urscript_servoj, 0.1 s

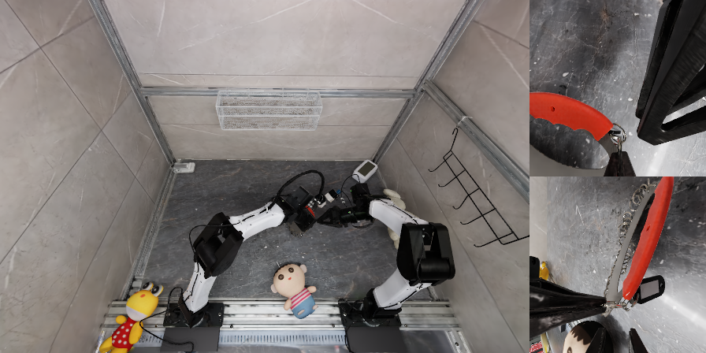R joints 1 98 60 -44 -52 -3, 311 -166 118, 7 80 -60, 17 -60 -78, 17. L joints -50 118 90 -27 12 5, 314 -121 114, 20 -57 -80, -86 -49 14, 2. Camera -96 75 905, 63 -1 -78, 0 -100 1
servoj([0.0140, 1.7139, 1.0482, -0.7666, -0.9128, -0.0531]) # right
rq_move(210) # right
servoj([-0.8671, 2.0563, 1.5723, -0.4756, 0.2180, 0.0792]) # left
rq_move(250) # left

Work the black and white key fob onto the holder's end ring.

servoj([-0.0006, 1.6908, 0.9975, -0.6506, -0.9184, 0.0452]) # right
rq_move(209) # right
servoj([-0.8501, 2.1005, 1.6611, -0.5430, 0.2730, 0.1510]) # left
rq_move(254) # left
